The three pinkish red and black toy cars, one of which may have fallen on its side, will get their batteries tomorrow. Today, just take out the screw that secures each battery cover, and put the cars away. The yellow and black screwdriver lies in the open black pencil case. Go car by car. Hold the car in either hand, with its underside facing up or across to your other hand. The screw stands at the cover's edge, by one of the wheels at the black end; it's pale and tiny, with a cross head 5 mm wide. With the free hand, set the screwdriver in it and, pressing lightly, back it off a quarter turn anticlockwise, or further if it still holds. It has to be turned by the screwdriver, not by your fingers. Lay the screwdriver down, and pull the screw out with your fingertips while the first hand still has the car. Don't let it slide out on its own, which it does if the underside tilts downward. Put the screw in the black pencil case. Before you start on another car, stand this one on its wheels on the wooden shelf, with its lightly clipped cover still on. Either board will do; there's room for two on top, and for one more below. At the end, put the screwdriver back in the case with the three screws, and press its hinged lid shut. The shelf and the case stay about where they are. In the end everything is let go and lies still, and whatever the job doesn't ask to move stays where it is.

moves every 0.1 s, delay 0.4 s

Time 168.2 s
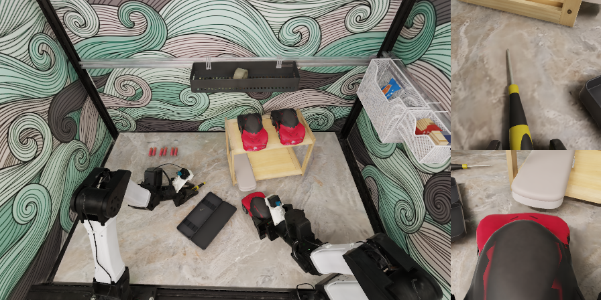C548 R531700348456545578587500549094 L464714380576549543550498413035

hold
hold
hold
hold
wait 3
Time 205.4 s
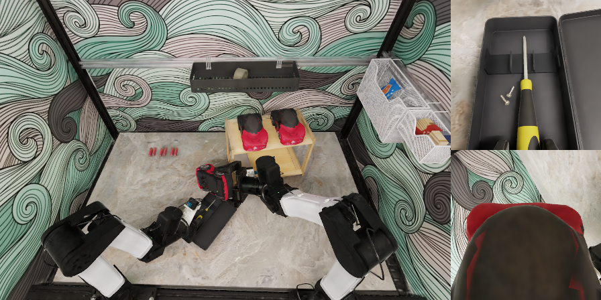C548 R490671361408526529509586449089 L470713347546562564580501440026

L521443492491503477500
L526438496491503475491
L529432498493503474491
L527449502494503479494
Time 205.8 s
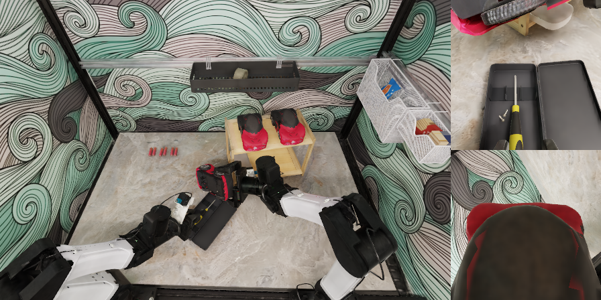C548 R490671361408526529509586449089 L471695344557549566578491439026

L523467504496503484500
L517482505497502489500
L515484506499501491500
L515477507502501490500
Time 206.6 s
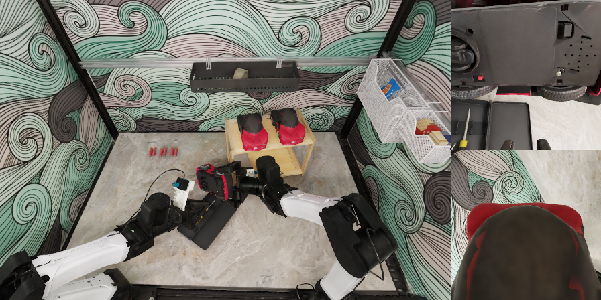C548 R490671361408526529509586449089 L481678344570540559571462441018

L510473506506501492500
L509473505506501493500
L508475505505501493500
L508475505505501493500
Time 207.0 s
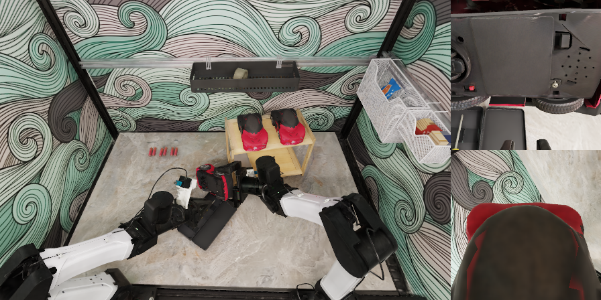C548 R490671361408527529509586449089 L483678345571539559571460441018

L507475505505501493500
L506479504504501494500
L504486502503501496500
L502494500
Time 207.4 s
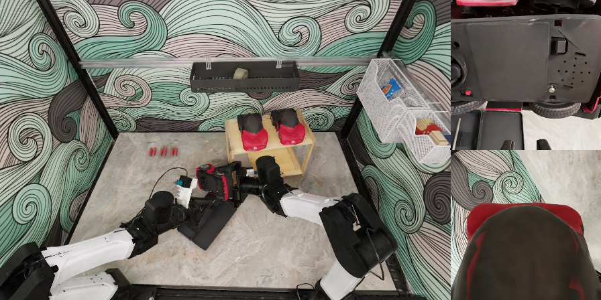C548 R490671361408527529509586449089 L484677346571537559570460441018

hold
hold
hold
hold
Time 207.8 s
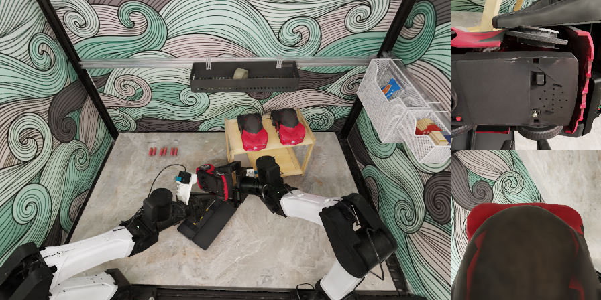C548 R490671361408527529509586449089 L486671347574530560567459439018

L501498499
L502495499501501500500
L502495499
L501497500
L500500499
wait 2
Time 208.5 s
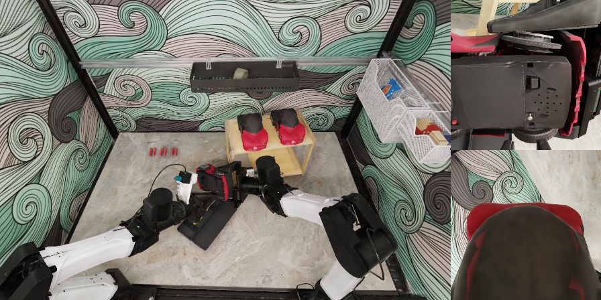C548 R490671360408526529509586449089 L486670347574529560566458438018

R496499496500498500490
R492499493500497500490
R490499491500496500490
R490499490500496500490
R489499490500496500490
R491499491500497500490
R492498494
R495498496
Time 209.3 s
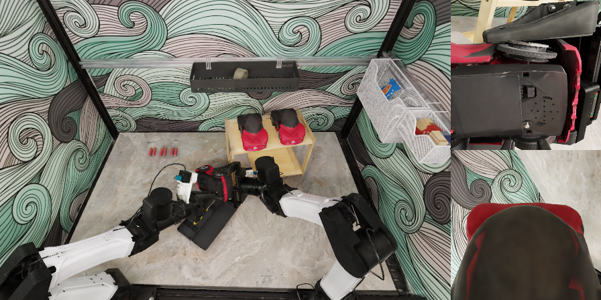C548 R488671359407527527510585449089 L486669347575529560566458438018

R497498498
R498498499
R498498500
R498498499 L500500500500500500483
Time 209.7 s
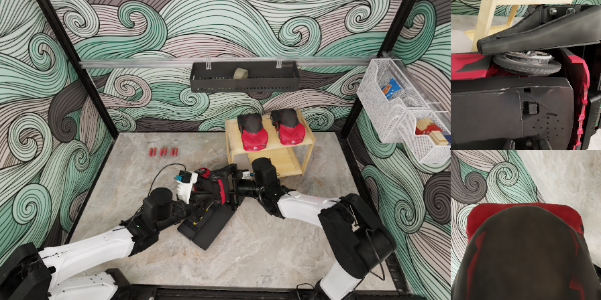C548 R486671357407527524511585449089 L486670347575530560566458438018

R498498500 L500500500500500500483
R498498500 L500500500500500500495
R499498501
R499498501
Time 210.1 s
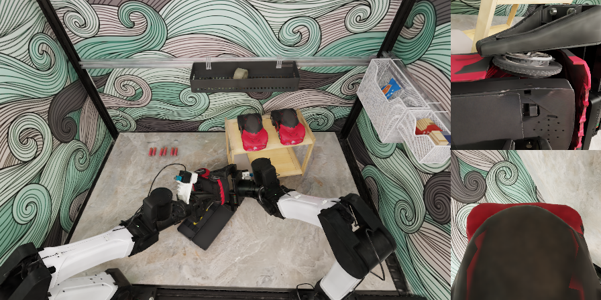C548 R486671357407527524511585449089 L486670347575530560566458438006

R499498501
R499498501 L498499498
R499498501 L497499496
R499498501 L497500496
R500498502 L498503497
R501498502 L498507498
R501499501 L498508499
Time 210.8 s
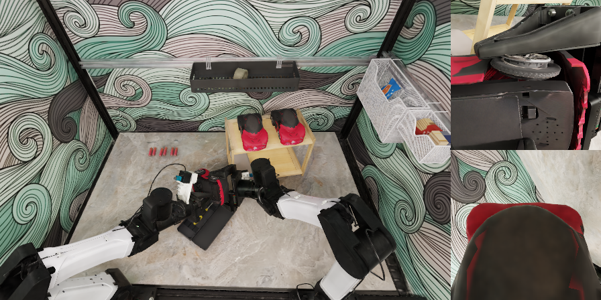C548 R486672356407527524512585449089 L486669346575529560566458438000

R501499501 L498508499
L498507499
L498507499
L498507499
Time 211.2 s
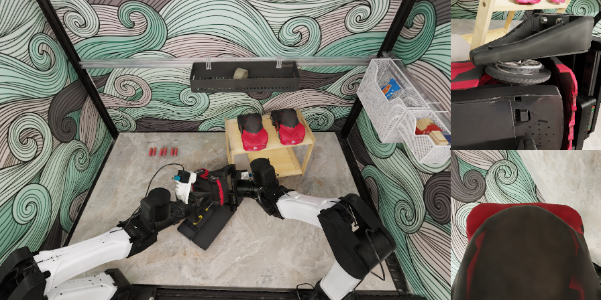C548 R485671356407527524511585449089 L486668346575528560566458437000

L498506499
L499505499
L499503500
hold
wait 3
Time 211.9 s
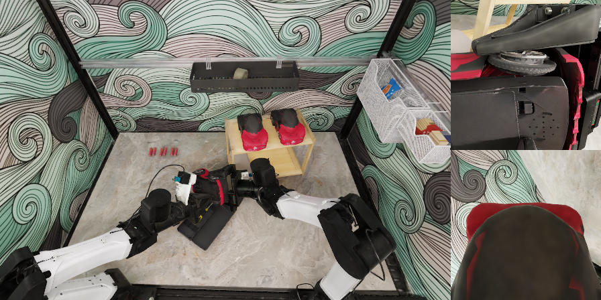C548 R485671356407527524511585449089 L486669345575529559566458437000

L499498501501500499516
L498497502501499499516
L499497502501499499513
L500495502
L500495502
L500495502
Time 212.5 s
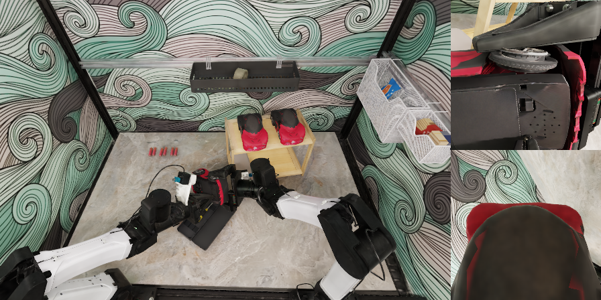C548 R485671356407527524511585449089 L486670345575530559566458438015

L500495502
L500495501
L500495501
L500495501
L500495501
L500495501
L501496501
L501497501
L500498501
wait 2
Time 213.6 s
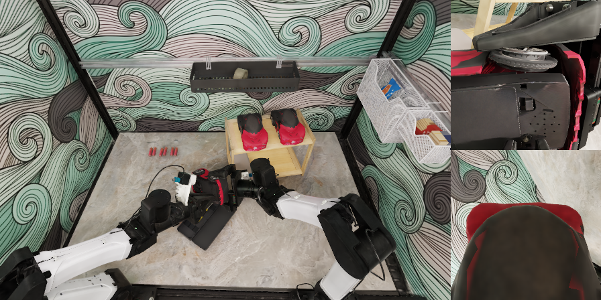C548 R485671356407527524511585449089 L486670345575529559566458437016

hold
R498500498501499500490
R496500495501498500490
R494500494500497500490
R495500494
R495500495
R497501496
R497502496
R497502496
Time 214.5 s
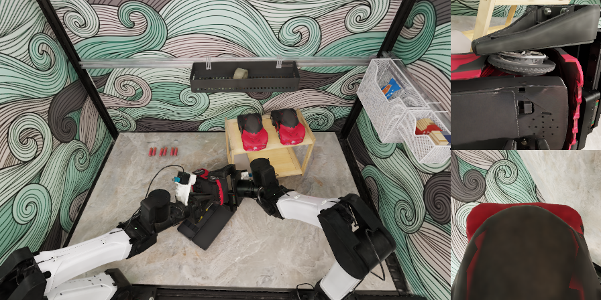C548 R485671356407527524512585449089 L486669345575529560566458437016

R498502496
R498502496
R499502497
R499502498
R499501498
R499501498
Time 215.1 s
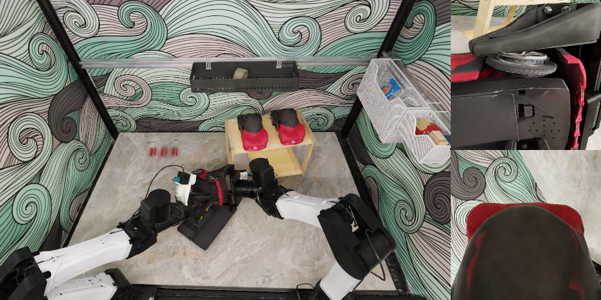C548 R484671356406527523512585449089 L486669345575529560566458437016

R499501498
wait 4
R499501498
R498501498
R498501498 L501500500500500500485
R499501498 L501500500500500500485
R499501498 L501500499500501499495
R499501498
R499501498
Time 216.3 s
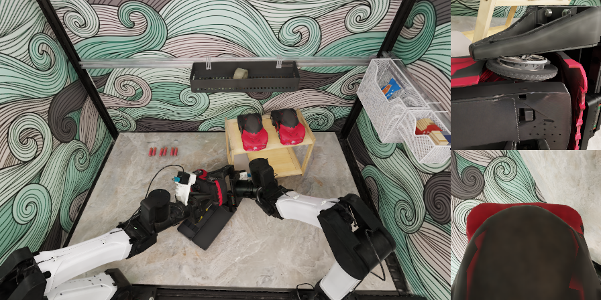C548 R484671355406527523512585449089 L486669346575529560566458437011

R499501498
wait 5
L499500498
L497500496
L497500496
L498500496
L499500497
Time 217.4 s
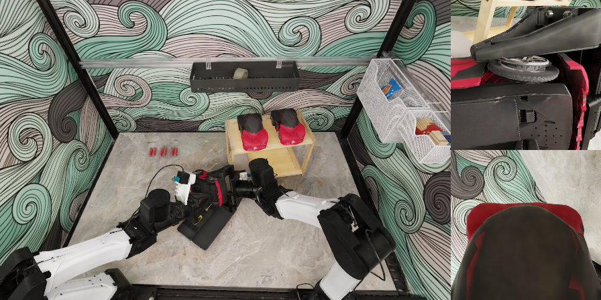C548 R484671355406527523512585450089 L485669346575528560566458437003

L499501497
L499501497
L499501497
L499501498
R502501501
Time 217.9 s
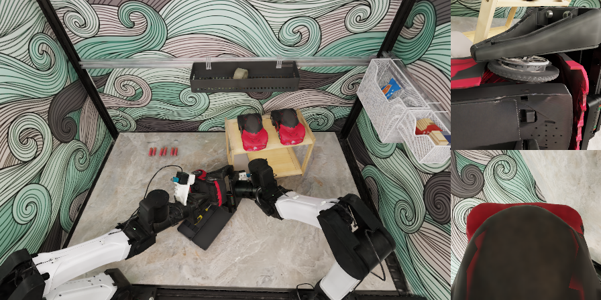C548 R484671355406527522512586450089 L485669345575528560566458437003

R502501502
R502501502
R502501502
R502501502
R502501502
R502501502
R502501502
R501501502
R501501502
R501501502
R501501502
R501501502
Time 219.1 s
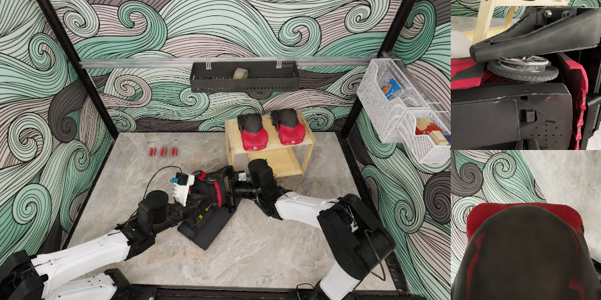C548 R483671354406526521513585450089 L485669345575528560565458437003

hold
L499500499501499500498
L498500498
L497500497
L496500498
R501501502 L496500499
R501501503 L496500499501499500498
R501501502 L496500499
R501501503 L497500500
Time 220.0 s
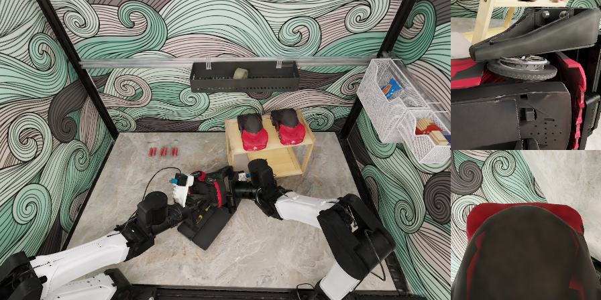C548 R483671353406526520513585450089 L484669344576527560565458436003

R501501503
R501501502
hold
hold
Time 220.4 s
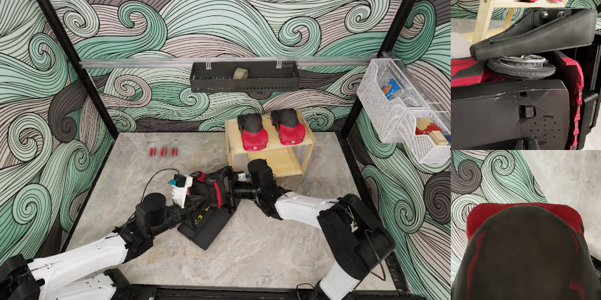C548 R483671353406526520513585449089 L484669343576526560565458436003

hold
hold
R500498500
R499498499
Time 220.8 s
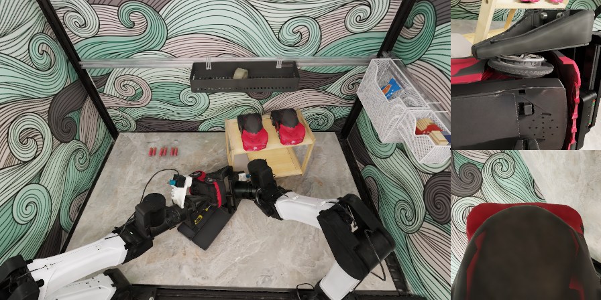C548 R483671354406527521513585449089 L484668343576525560565458436003

R499498499 L500502499
R499498499 L499502499
R499498499 L499502499
R499498499 L499503499
R499498499 L499504499
R499498499 L499504499
R499498499 L499504499
L499503499
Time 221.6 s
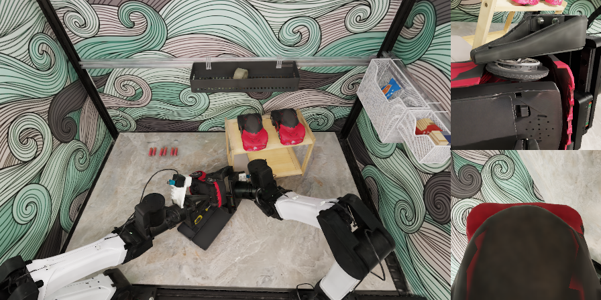C548 R483671354406527522513585449089 L484668343576525561565458436003

L499503499
L499502499
hold
hold
hold
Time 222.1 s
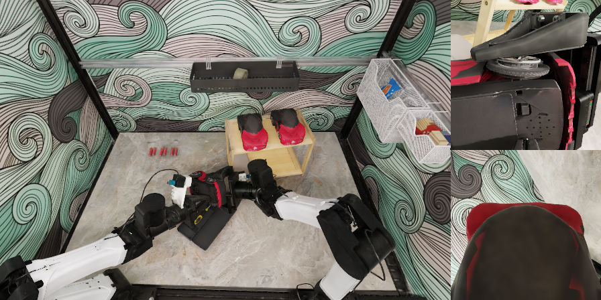C548 R483671354406527522513585449089 L483668343576526560565459436003

hold
hold
hold
hold
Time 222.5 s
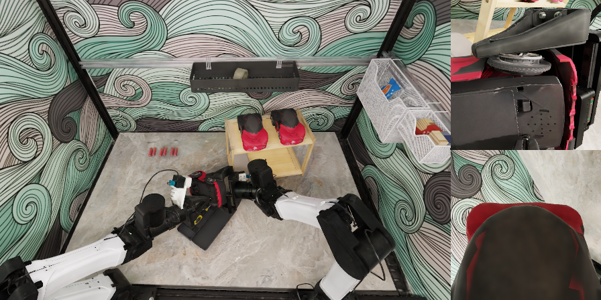C548 R483671354406527521513585449089 L483669343575526560565459436003

L498499498500500499498
L495498496501499498498
R514493500506502495490 L492496492502499497498
R527486499511504490490 L489495491503499497498
R528485498511504489490 L492495493503499497498
R535483498514506487490 L492500497501500501498
R538490497514507484490 L492506501498501506498
R532499497509506485490 L494507502498501506498
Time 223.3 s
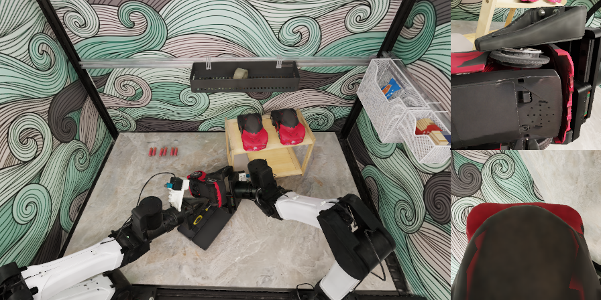C548 R485670354407529522515587452089 L481668340576523561564459435003

R536504495510507483490 L494507501497502507498
R540510492512507481490 L495504500498504508498
R546515489514508479490 L495504503498504509498
R549515488517509478490 L498503506499504509498
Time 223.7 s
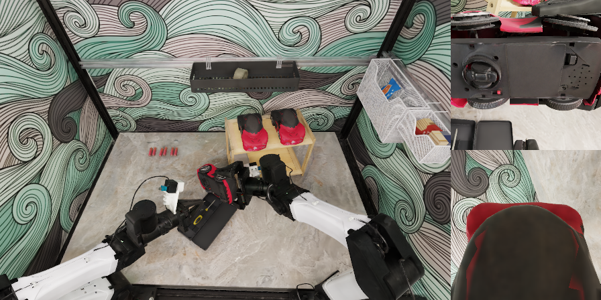C548 R495662354411532532521592467089 L478669340574525562566461436003

R546517488518508478490 L501506509499505510498
R544520488518508477490 L502510511498505511498
R543522489517508477490 L502510512498505510498
R543521490518508477490 L503508512499505510498
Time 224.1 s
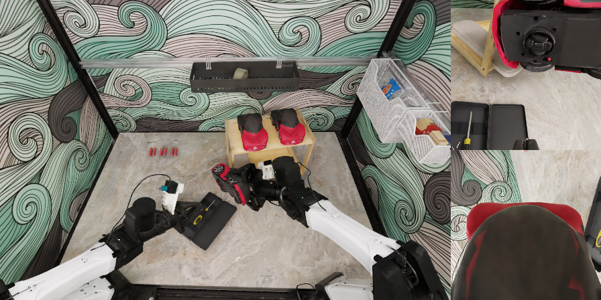C548 R507662351419539543534592480089 L475673340573534560569464436003

R543521493518507476490 L503508513499505509498
R543521496518507476490 L503508514499505510498
R543521500518507476490 L502508515499504510498
R543521502518507476490 L503508515499504510498
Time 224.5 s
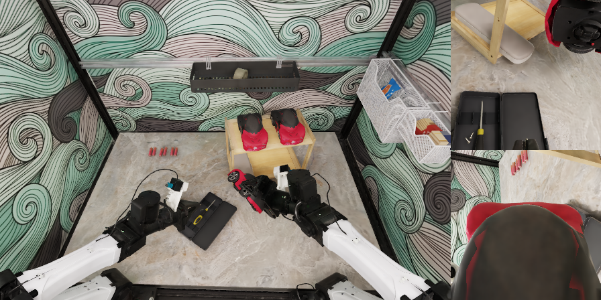C548 R517665346428543554548587494089 L475678343570544556570469436003

R542521508518506476490 L503509514499504509498
R540519512518506476490 L502510515499504509498
R537515520519505476490 L501511515499504510498
R534510526520504476490 L501510516499504510498
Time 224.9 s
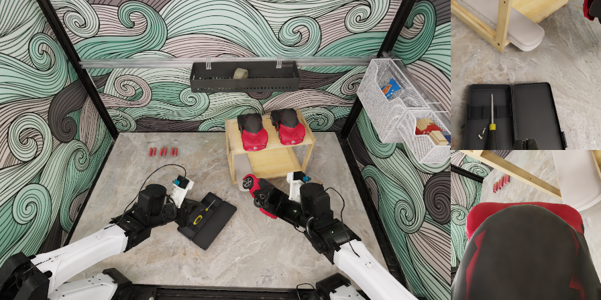C548 R531671344442545568567574508089 L475684347566554552571476434003

R530505534521504476490 L501510516499504510498
R528504539522504476490 L500512516498503510498
R525502542522505476490 L500513515498503511498
R525500545523506476490 L499514515498502511498
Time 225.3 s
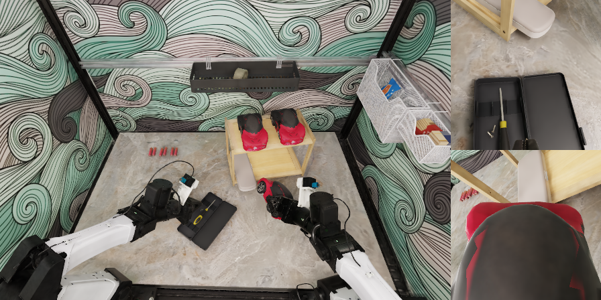C548 R542679348456546577582555514089 L475689350562562548571482432003

R518491535520505482490 L499509512499501508498
R516489537520506483490 L499510511499501508498
R514489540521507482490 L499511511499501508498
R512493535517507485490 L500509511499501507498
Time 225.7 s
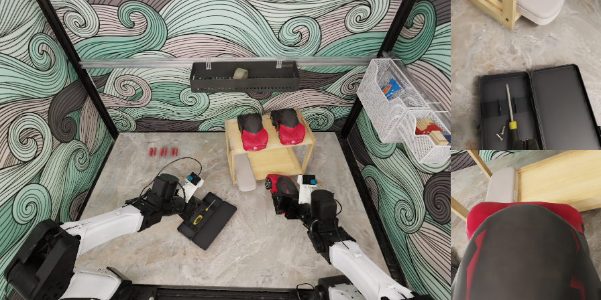C548 R549686358468545583593532519089 L475694353557569544570487429003

R509493539515507487490 L500510510499501508498
R504484545517506489490 L500510510499502508498
R500482545516505491490 L501509509499501507498
R499486545513505495490 L500512509498501507498
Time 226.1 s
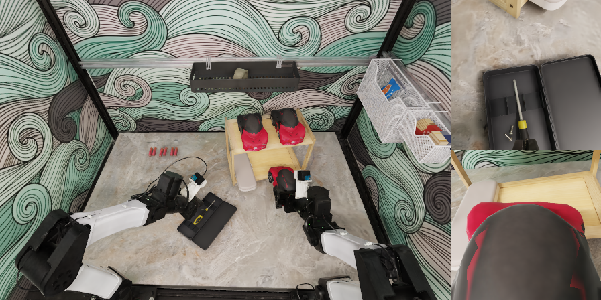C548 R553692367477541588597514519089 L474698355552574542569491428003

R499489542511504498490 L500513507498501507498
R499492537508504499490 L501511508499501507498
R499495531506503500490 L501511506499501505498
R499495525505503500490 L502510505500501504498
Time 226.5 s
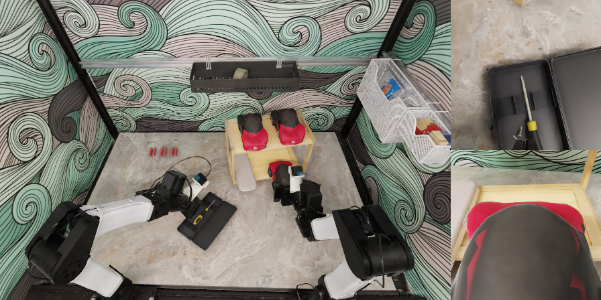C548 R553693378482536592598502518089 L474702357548578540569495428003

R499496524505503501490 L503509504
R499497520504503501490 L504508505
R500497517503503501490 L505507505500501501498
R500497515503503501490 L505507504
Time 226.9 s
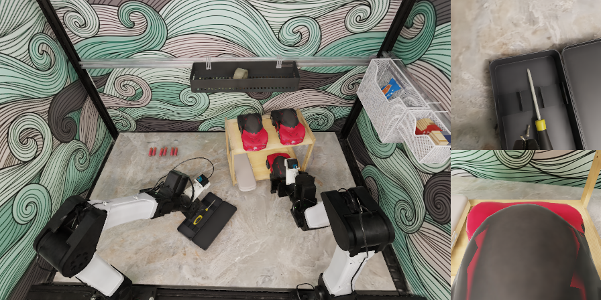C548 R552694387483533593598500518089 L473705357544581538569497427003

R500497515503503501490 L504508503500501502498
R500498515503503501490 L504507504
R500498514503503501490 L504508504
R500497513503503501490 L504508503
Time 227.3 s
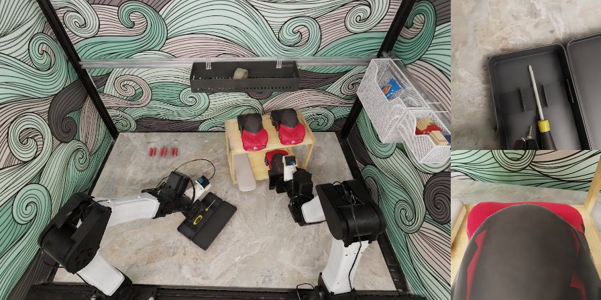C548 R551695391483532593598500518089 L472708358543582538568498427003

R501495511503503501490 L504506503
R501494509503503501490 L504504502
R501494507503503501490 L503504501
R501495507502503501490 L503505500
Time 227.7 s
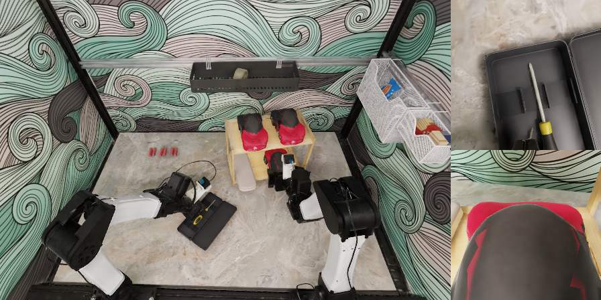C548 R551697394483531593598500518089 L473710358542583538568499426003

R502495506502503501490 L503505500
R501495506502503501490 L502504500
R501496505501503501490 L501502501
R501498503 L501499502
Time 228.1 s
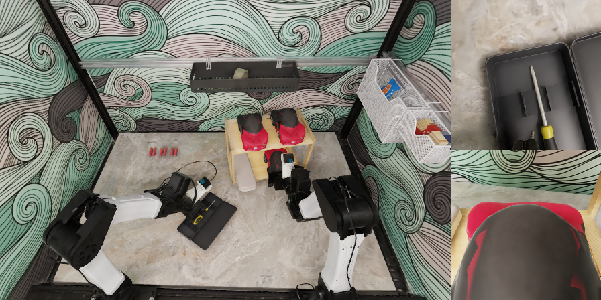C548 R550697395483531594598500518089 L473710358542582538568500426003

L501499502
L501499502
L501498502
L501498501
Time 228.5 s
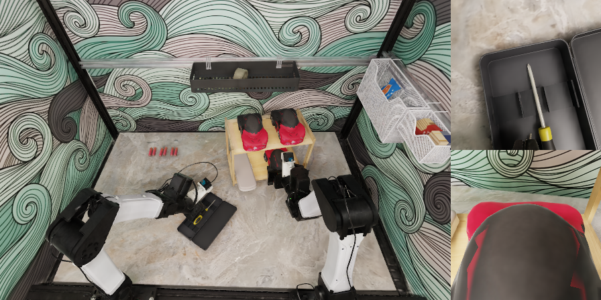C548 R551695397485529595599499516089 L473711358541583537567500426003

L501498501
L501498501
L501498501
L501498501
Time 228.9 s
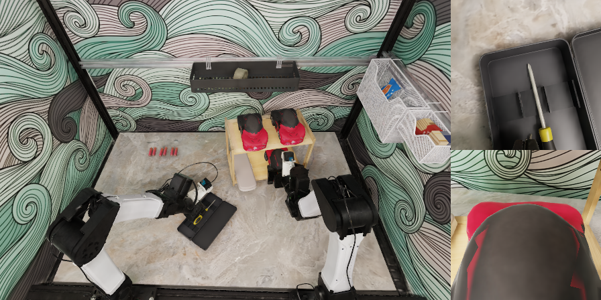C548 R551695397486529595599500515089 L473711358541583537567500426003

L501498501
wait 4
R499505505 L499500500500500500514
R498508511 L499500500500500500513
R497510515 L500494500500500500511
R497508516 L500488500
R498504512 L499482500
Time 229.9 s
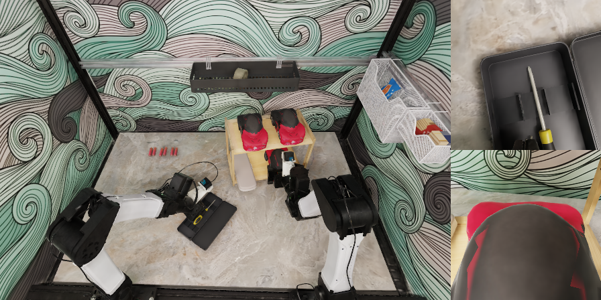C548 R551695397486529595599500515089 L474711358542583537567500426005

R498501509 L499478499
R499501505 L498479498
R499500504 L498483497
R499500503 L497488495
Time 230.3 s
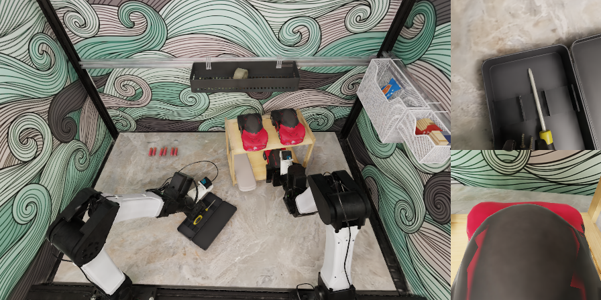C548 R550699402486530594599500515089 L474709359542583537567500426015

R499499503 L497490495
R499499503 L497490496
R499501504 L498491497
R499503506 L498493497
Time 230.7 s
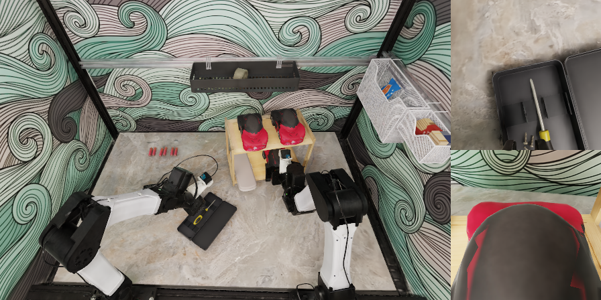C548 R550700403486530594599500515089 L474704360542582539567500426015

R499502505 L498495497
R499500503 L498496497
L499496498
L499495498
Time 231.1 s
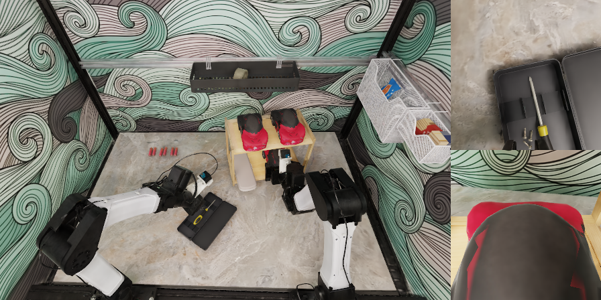C548 R550701404486530594599500515089 L474702359542583538567500426015

R500498500 L499496499
L499498499
hold
hold
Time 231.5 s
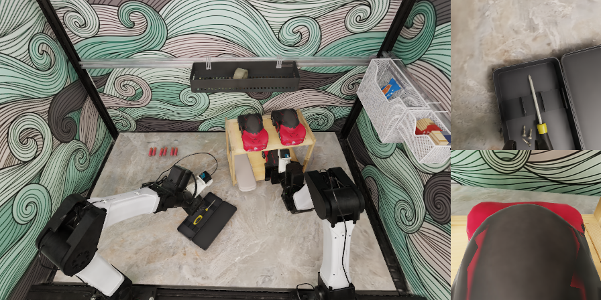C548 R550701405486530594599500515089 L474702359541583537567500426015

hold
hold
hold
hold
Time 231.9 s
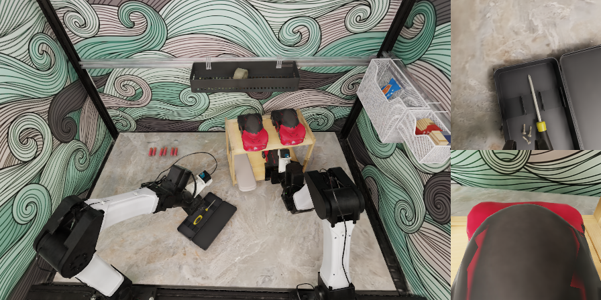C548 R550701405486530594599500515089 L474701359542583538567500426015

hold
hold
R500504499499500499490 L498500500499501500485
R500506499498499499490 L496501500497501500485
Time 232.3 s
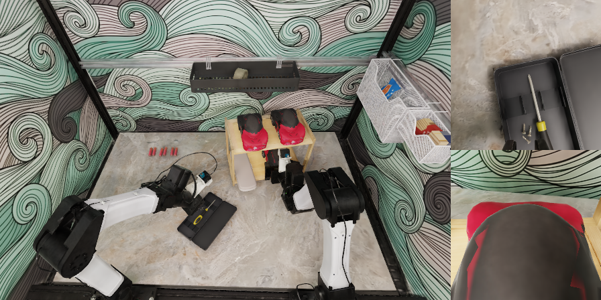C548 R550700405486529595599500515089 L474701359541583538567500426015

R500506499498499499514 L496501500496503500495
R500504500498500499506 L495501501496503499500
R501504494498500499506 L495502501496504499500
R502507487496500499500 L494505499495505500500
R504509477495500499500 L495506498495506500500
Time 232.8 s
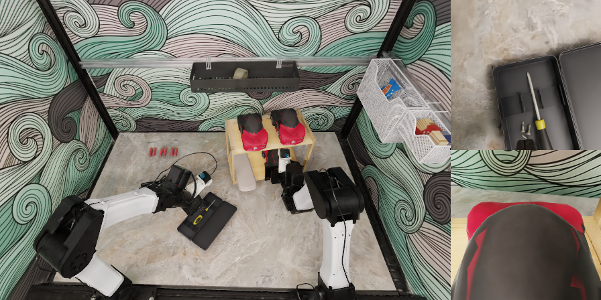C548 R550701405486529595599500515089 L473701358541584536567499426000

R505509469494500499500 L495506499495506500500
R506501464496500499500 L495508498494506500500
R507492462497500499500 L495509497493506500500
R507487459 L496509497494505500500
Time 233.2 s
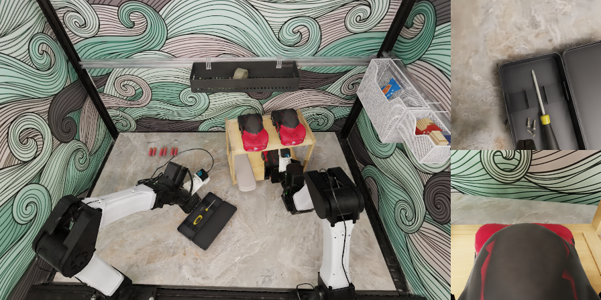C548 R550700405486526595599500515094 L471700359543584534566496425000

R507485457497500499500 L496509496494505500500
R507489461496500499500 L497509496495505500500
R502488469493499506500 L496509497494505500500
R497487475490498513500 L495509498494505500500
